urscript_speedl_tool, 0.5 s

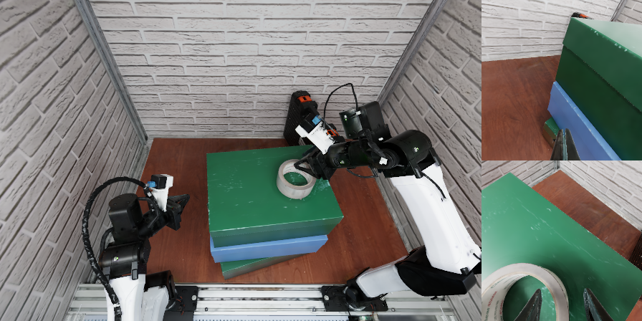R 173 477 389, -57 70 43, 63 4 77, 44. L -159 593 338, 53 34 78, 85 -25 -47, 0. Camera 883, 1 78 63, 100 -1 0

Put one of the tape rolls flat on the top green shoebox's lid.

speedl(in_tool([0.000, 0.001, 0.000, -0.01, 0.02, 0.00]), a=5) # right
rq_move(134) # right
speedl(in_tool([0.000, 0.000, 0.000, 0.00, 0.00, 0.00]), a=5) # left
rq_move(255) # left
